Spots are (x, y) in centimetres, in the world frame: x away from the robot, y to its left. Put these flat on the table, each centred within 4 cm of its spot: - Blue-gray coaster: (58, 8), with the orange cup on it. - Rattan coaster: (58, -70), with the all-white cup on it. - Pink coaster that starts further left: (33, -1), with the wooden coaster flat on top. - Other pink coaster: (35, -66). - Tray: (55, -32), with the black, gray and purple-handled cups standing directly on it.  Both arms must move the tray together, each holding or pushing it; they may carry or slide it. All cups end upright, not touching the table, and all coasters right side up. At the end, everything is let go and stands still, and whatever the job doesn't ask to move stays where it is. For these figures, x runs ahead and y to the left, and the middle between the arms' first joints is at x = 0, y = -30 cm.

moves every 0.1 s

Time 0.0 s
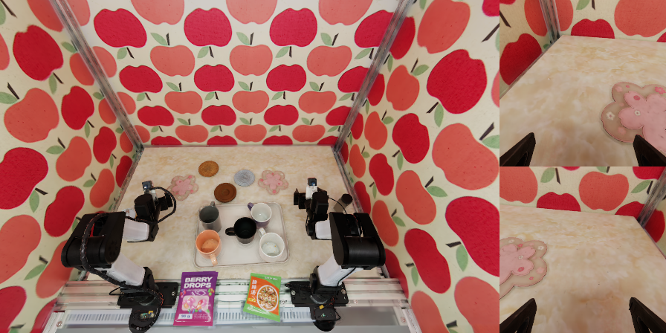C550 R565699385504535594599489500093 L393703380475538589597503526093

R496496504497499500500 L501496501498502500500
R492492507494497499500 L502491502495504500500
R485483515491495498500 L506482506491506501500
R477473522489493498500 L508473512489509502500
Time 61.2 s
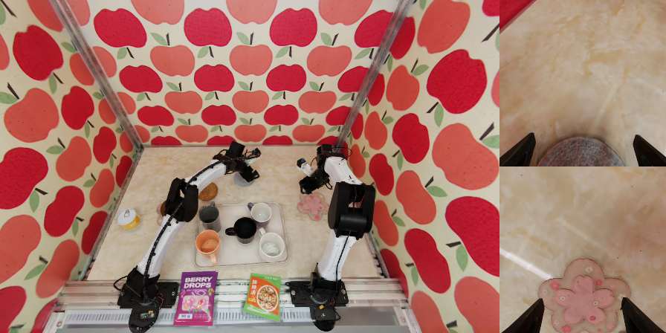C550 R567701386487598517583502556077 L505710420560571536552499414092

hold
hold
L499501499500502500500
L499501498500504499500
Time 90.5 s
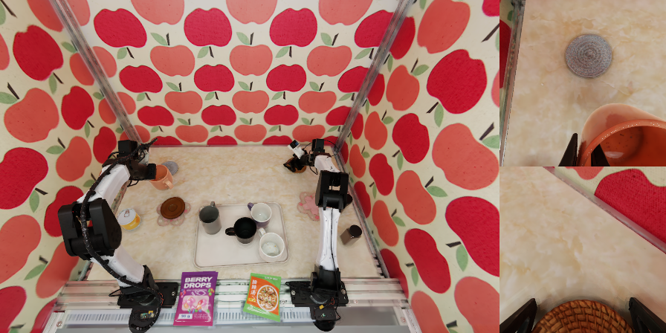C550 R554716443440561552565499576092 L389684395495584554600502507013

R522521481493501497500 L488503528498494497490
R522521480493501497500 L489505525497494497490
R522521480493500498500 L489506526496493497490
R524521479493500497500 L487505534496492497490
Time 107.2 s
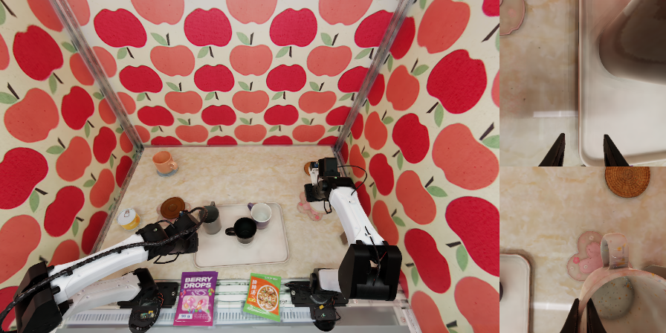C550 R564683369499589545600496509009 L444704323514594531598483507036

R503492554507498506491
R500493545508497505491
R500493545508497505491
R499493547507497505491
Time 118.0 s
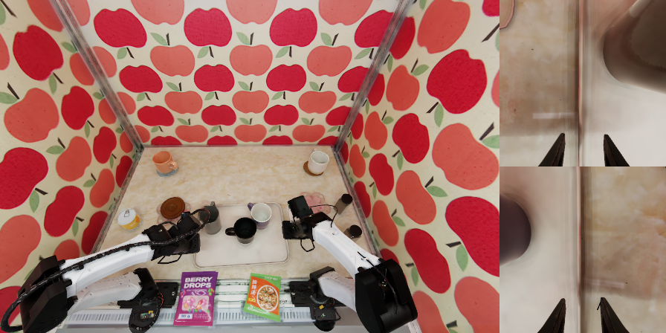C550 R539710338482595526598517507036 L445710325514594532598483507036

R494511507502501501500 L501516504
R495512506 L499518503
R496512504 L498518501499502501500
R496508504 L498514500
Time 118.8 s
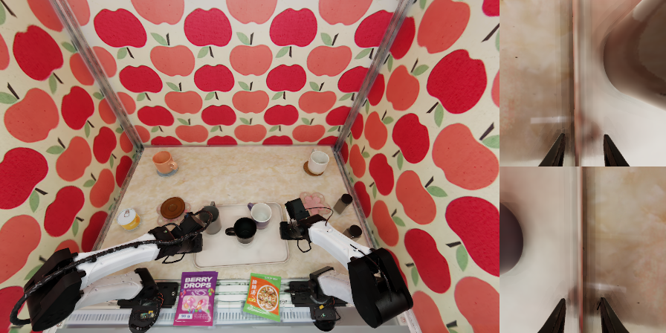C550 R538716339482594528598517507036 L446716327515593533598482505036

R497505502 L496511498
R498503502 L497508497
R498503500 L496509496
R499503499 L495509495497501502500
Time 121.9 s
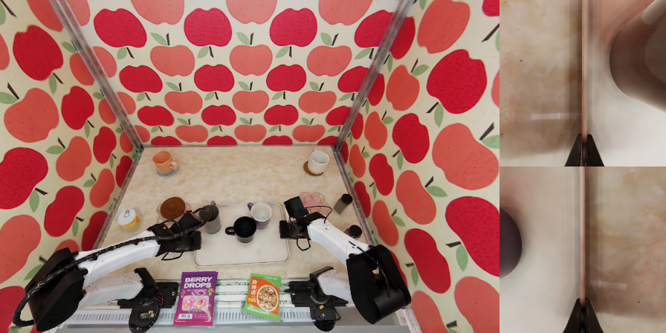C550 R537715340482595526598517505006 L445715328515594529598482506006

R498488528 L500490526502502501495
R499487534503500500495 L501490531503502501495
R499487541505500500495 L501489539504502501495
R499486547506500500495 L502489545505502501495
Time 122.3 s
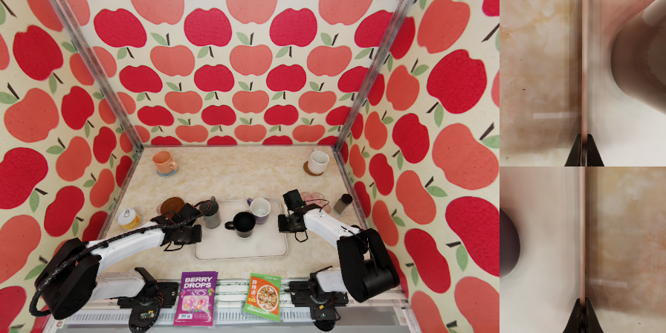C550 R536716346482596522598517505006 L444716335515595526598483505006

R499485553507500500495 L502487552506501500495
R499484558507500500495 L502486556506501500495
R500484550508500500495 L503485547507501499495
R500483551508501500495 L504484548507501499495
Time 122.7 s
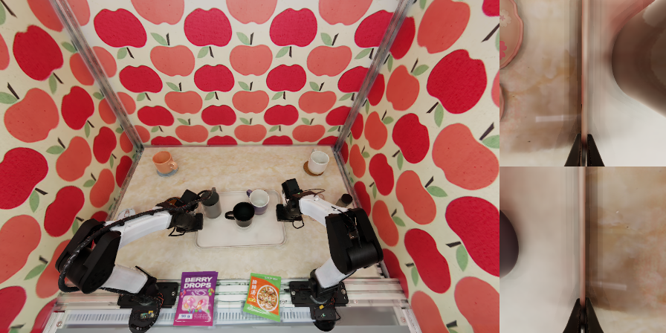C550 R536716357482596520598517505006 L443716346514596525599484504006

R500483553508501500495 L504484551507501499495
R501483553509501500495 L504483551508501499495
R501483555509501500495 L505483554508501499495
R501483556509501500495 L505483555508501498495
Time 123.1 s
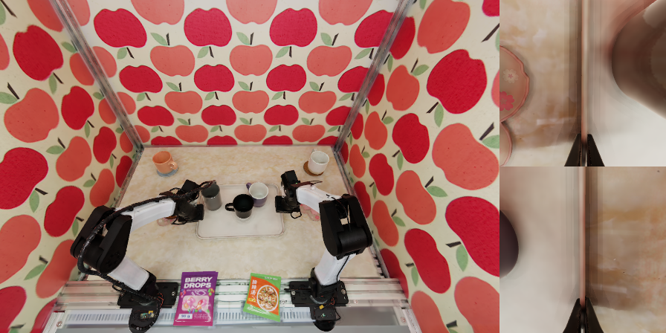C550 R535716368482596520598518504006 L442716358514596524599484504006

R501483554509501500495 L505483553508501498495
R500483557509501500495 L505483555508501498495
R501483557509501500495 L505483555508501498495
R501483553509501500495 L506482552508501498495
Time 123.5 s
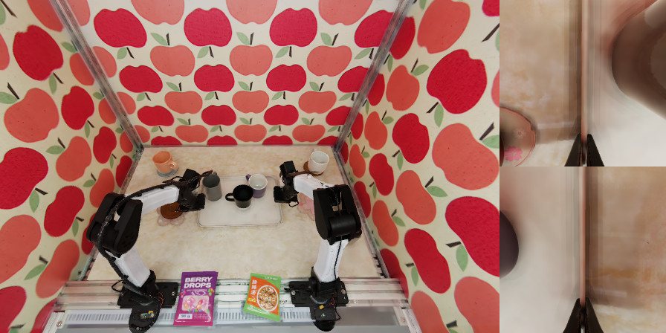C550 R534716380481596520598518504006 L442716370515596524599484503006

R501484554509502499495 L506483553508501498495
R501483556508502499495 L506482554508501498495
R501483553508502499495 L506482551508501498495
R502484554508502499495 L506482553508501499495
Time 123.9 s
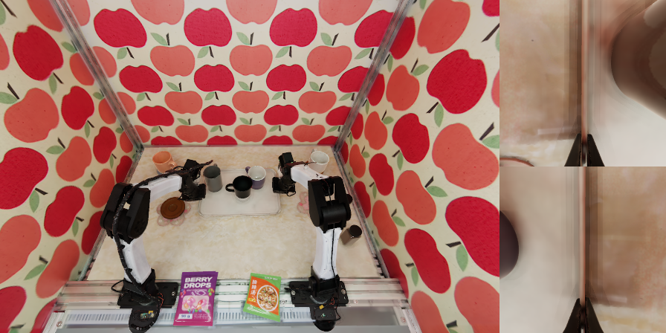C550 R534716392481596521598518504006 L441716383515596524599484503006

R503484554508502499495 L506482554507501499495
R503484546508502499495 L506482547507501499495
R503484546508502499495 L506482546507500498495
R504484544507502499495 L505482543507500499495
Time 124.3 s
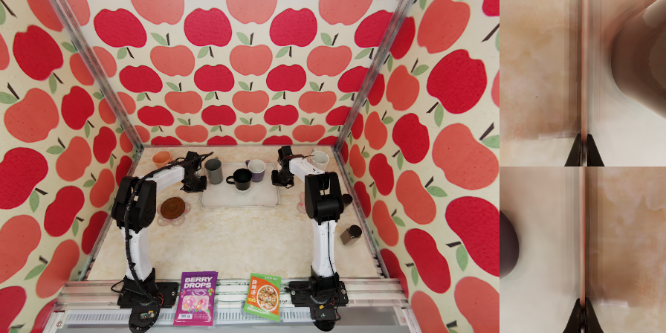C550 R533716403481596522598518503006 L441716394515596524599484503006

R504484539507502499495 L505482537507500499495
R504484537507502499495 L506482536507501499495
R504485534506502499495 L505482533506500499495
R504485531506502499495 L505482531506500499495
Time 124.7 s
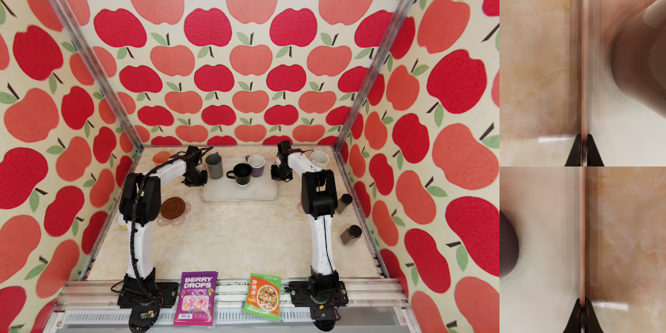C550 R533716411481596522598518503006 L440716402515596525599483502006

R504485530506502499495 L505482529507500499495
R504485526506502499495 L505482526506500499495
R504485524506502499495 L505482524506500499495
R505488522506502499495 L506485522507501499495
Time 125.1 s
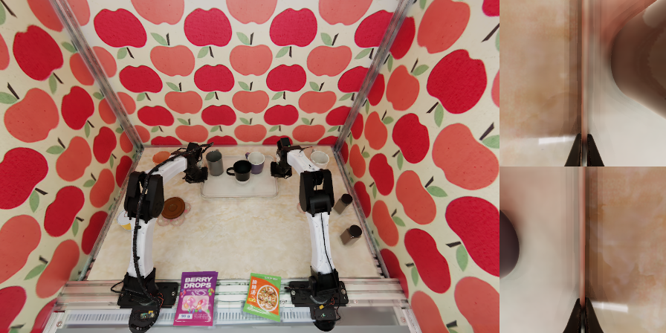C550 R533716414481596522598519503006 L440716406516596525599483502006

R505490520506502499495 L505488520507500499495
R505491519506502499495 L505488519507500499495
R505494518506502499495 L506491518507500499495
R505497517506502499495 L506494517507500499495
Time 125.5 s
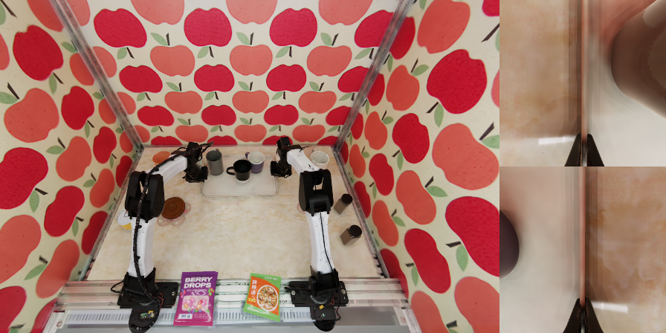C550 R533716415481596522598519503006 L440716407516596525599483502006

R505498516506502499495 L506495516507500499495
R505500516506502499495 L506497516507500499495
R505502516506502499495 L506500516507500499495
R505502516506502499495 L506500516506500499495
R505502516506502499495 L506499516507500499495
R505502516506502499495 L506499516507500499495
R505502516506502499495 L506500516506500499495
R504502516506502499495 L506499516506500499495
R502502515506502499495 L506499516506500499495
R502502515506501499495 L505499516506500499495
R502502514506501499495 L505499515506500499495
R503502511504501499495 L505500511505500499495
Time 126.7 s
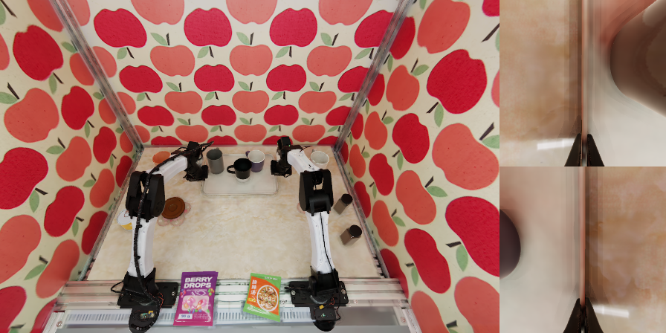C550 R533716418481595526598519503006 L441716410516595528598483502006

R503502507503501498495 L504500507503500500495
R503502504 L503500503
R502502502 L503500501
R502502501 L502500500
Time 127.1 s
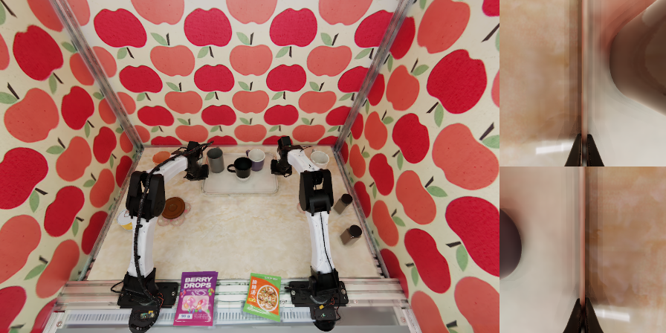C550 R534716419481594528598519503006 L441716411516594530598482502006

R502502501 L502500500
R502502501 L502500500
R502502501 L502500500
R502502500 L502500499
R502502500 L502500499
R502502500 L502500499
R502502500 L502500499
R502502500 L502500499
R502502500500500498527 L501500499500501500527
R502502500500500498527 L502500499500501500527
R500502496498500500519 L502500497499501499520
R500500500500500500500 L500500500500500500500
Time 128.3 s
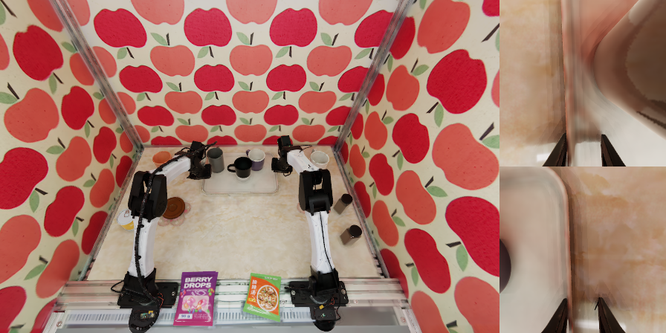C550 R536716425489593536599512500031 L444716413516593534599484499031

R500500500500500500500 L500500500500500500500
R499500497
R499500491496499502500
R498500487494498503500 L498500498
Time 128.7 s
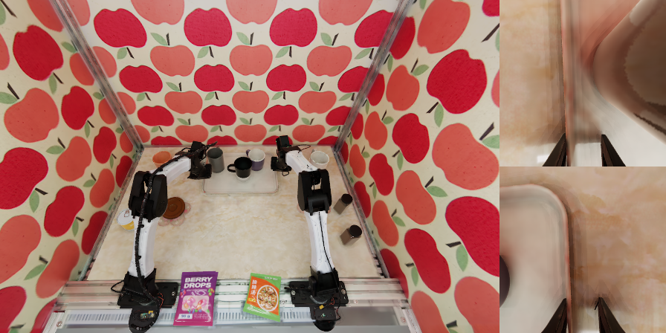C550 R537716428492591541600509499031 L444716414515593535599484499031

R497500485493497504500 L498500498
R497501484493497504500 L499500498
R497501484493497504500 L499500498
R496501484493497504500 L499500498
R496501485493497503500 L499500498
R497501485493497503500 L499500498
R497501485493498503500 L499500498
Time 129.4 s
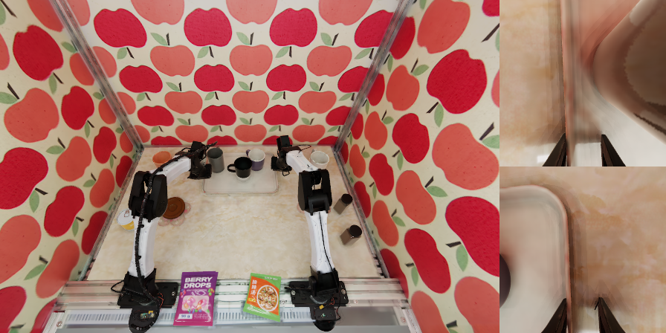C550 R537716428490591541599511499031 L444716414515593535599484499031

R497500487494498502500 L499500498
R497500487495498501500
R498501490496499500500
R500501494 L500500498
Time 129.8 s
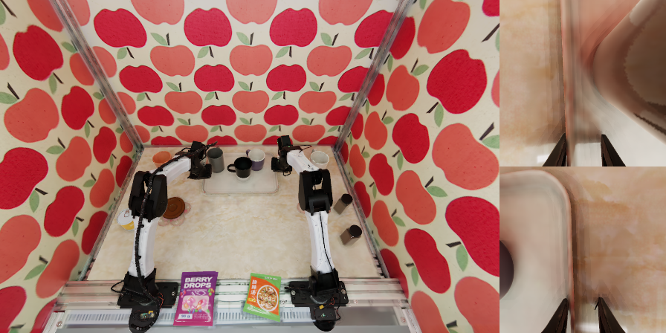C550 R536716425488592537599513500031 L444716414515593535599484499031

R502500497 L501500498
R502500499 L501500498
R502500499 L501500498
hold
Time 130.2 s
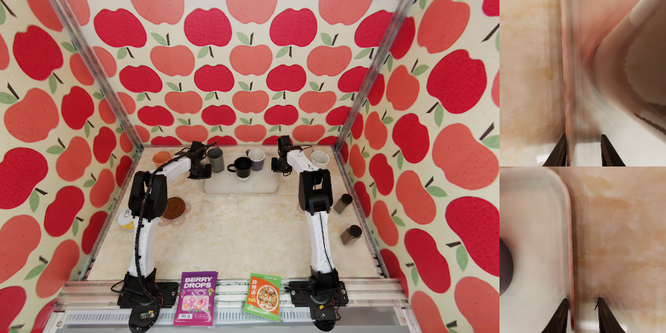C550 R536716425488592536599513500031 L444716414516592535599484499031

R502500501
R502500501
R502500502
R501500501
R498496501 L494498498
R495492501 L489495498
R496482499 L489487497
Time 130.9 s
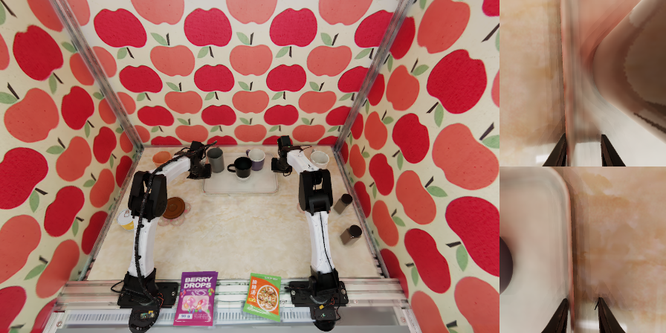C550 R536716424488593535599513500031 L444716414517592534598482499031

R497472497 L489479495
R498459497 L487465493
R499447500504500500500 L487451493502500502500
R498437506508500501500 L488441496505499502500
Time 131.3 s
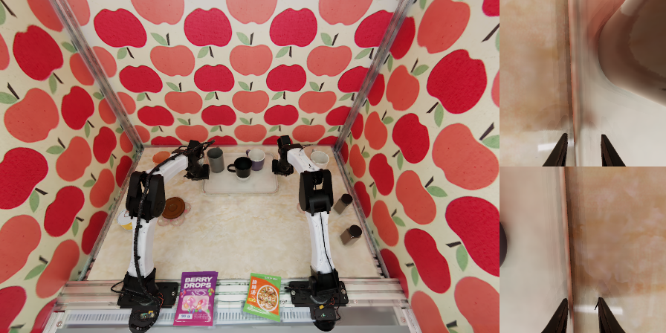C550 R537715418489596526599511499031 L442714409517594528598482499031

R498431510511500501500 L489435499507499502500
R498437512511500502500 L489443500507499502500
R498446512511500502500 L489454500505499502500
R498460512510500501500 L489470500504499502500
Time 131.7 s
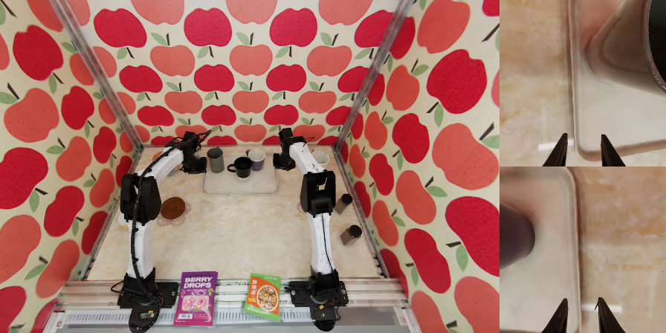C550 R537703417489596527599511499031 L441699408518594530598481499031

R498468513509500501500 L490479501504499502500
R498470516510500501500 L492482502505500502500
R497470518511500502500 L493481504506500502500
R497472519512500502500 L493481505506500502500
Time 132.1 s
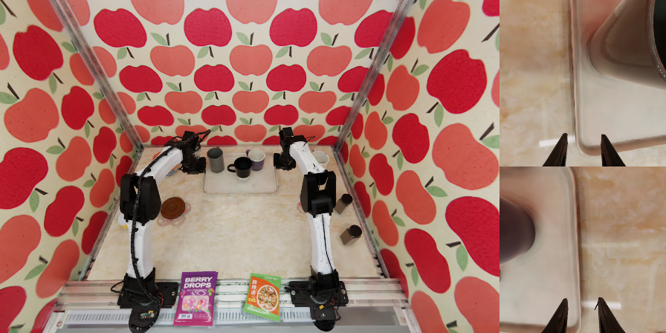C550 R537701416490596526599511499031 L441699407518594529598482499031

R497473519512500502500 L493481506506499502500
R497474518511500502500 L493483505506499502500
R498477516510500501500 L494488505505499502500
R498484511507500501500 L496494504503499502500
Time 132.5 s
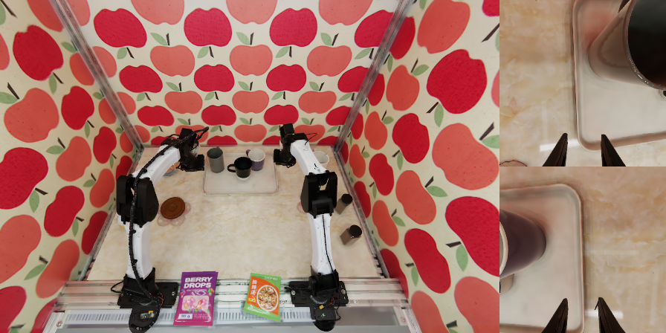C550 R536696420488593534599512500031 L440694408518593533598482498031

R499494505503500500500 L498501503
R500502501 L499504503
R500505500 L500504503
R501505499 L500504502
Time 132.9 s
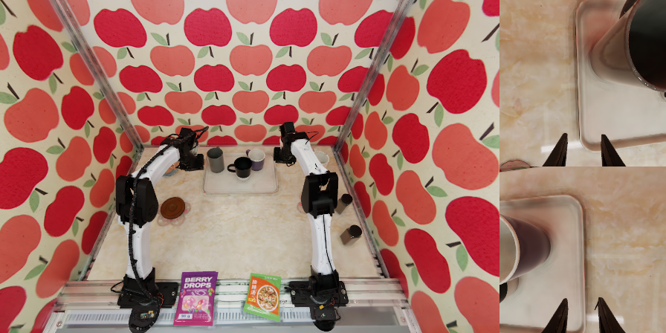C550 R536694421488592536599513501031 L439693409516593534599483499031

R500505499 L501504501
R500505499 L501504501
R500505499 L501504500
R500505499 L501504500
R500505499 L501504500
R500505499 L501504500
R500505499 L501504500
R500505499 L501504500
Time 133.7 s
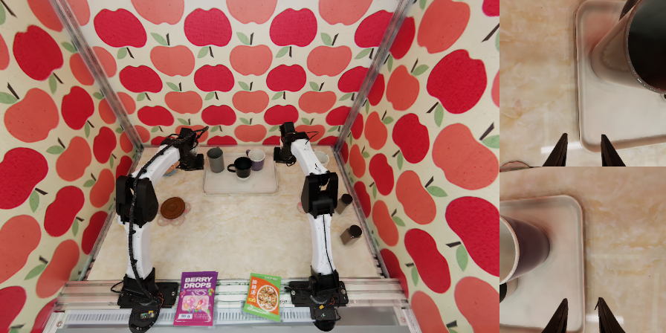C550 R536694421488592536599512500031 L439693409516592535599483499031

R500504499 L501504500
R500504499 L501502500
R500504499
R500504499
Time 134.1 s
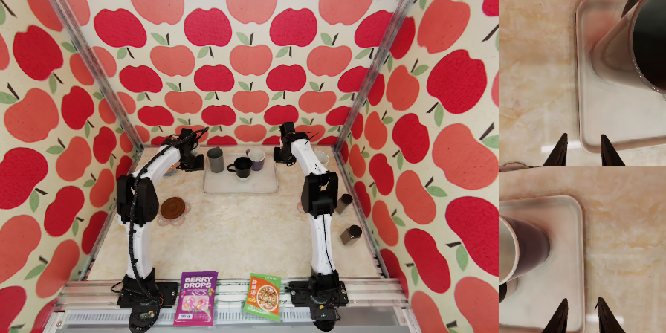C550 R536694421488592536599512500031 L439695409516593534599483499031

R500504499
R500504499
R500503499
hold
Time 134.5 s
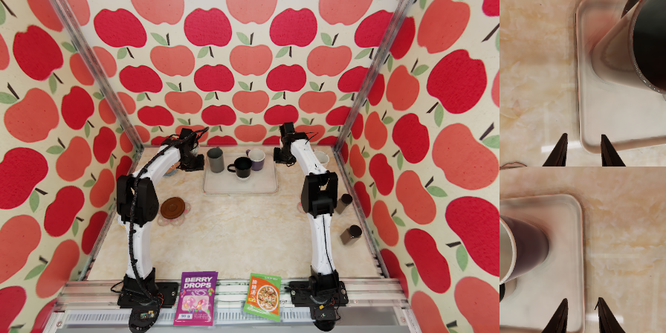C550 R536695421488593536599512500031 L439695409516593534599483499031

hold
hold
hold
hold
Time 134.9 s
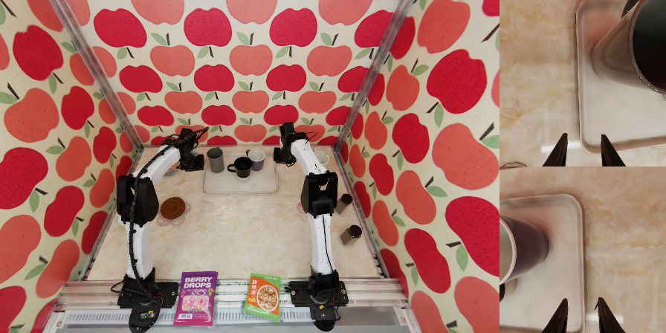C550 R536695421488593536599512500031 L439695409516593534599483499031

done
